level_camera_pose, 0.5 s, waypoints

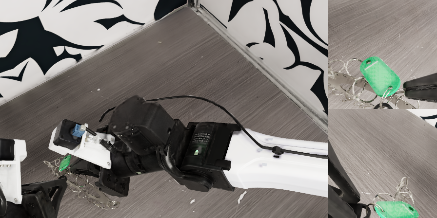R -147 535 198, -86 51 3, 6 4 100, 2. L -182 539 166, 33 63 70, 91 -41 -6, 17. Camera 753, 0 86 50, 100 0 0
R463634299414551503506504600002 L454635291533563570591459494017

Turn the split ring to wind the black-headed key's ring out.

R463632299413549504506503600000 L455635291534564569591458494001
